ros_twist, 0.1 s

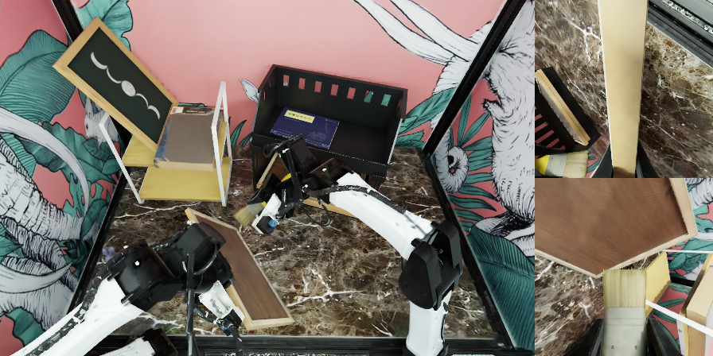R 330 80 212, 7 71 -71, 34 65 68, 37. L 137 139 202, 26 -42 -87, -46 74 -50, 14. Camera -120 52 880, 63 0 -77, 1 -100 0

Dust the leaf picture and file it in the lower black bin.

right_twist: {linear: {x: 0.029, y: 0.082, z: -0.005}, angular: {x: -0.02, y: -0.07, z: 0.00}}
right_gripper: {position: 0.000}
left_twist: {linear: {x: -0.016, y: 0.016, z: -0.037}, angular: {x: 0.13, y: 0.13, z: -0.01}}
left_gripper: {position: 0.000}
